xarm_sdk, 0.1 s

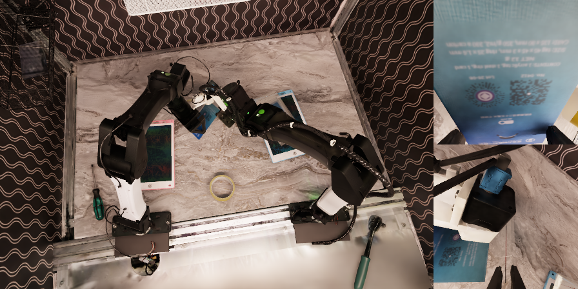R 365 -1 146, 62 32 -72, 65 -73 23, 10. L 321 96 82, -23 -39 -89, -74 -53 42, 75. Camera -25 36 918, 31 -1 -95, -7 -100 -2
right.set_servo_cartesian([365.0, -1.1, 146.5, 162.1, -40.9, 53.6])
right.set_gripper_position(88)
left.set_servo_cartesian([321.0, 96.4, 81.7, 154.7, -9.5, -50.1])
left.set_gripper_position(690)

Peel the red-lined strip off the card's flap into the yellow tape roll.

right.set_servo_cartesian([365.5, -1.6, 146.0, 161.9, -40.9, 53.5])
right.set_gripper_position(36)
left.set_servo_cartesian([320.4, 95.5, 82.2, 154.6, -8.8, -49.9])
left.set_gripper_position(596)
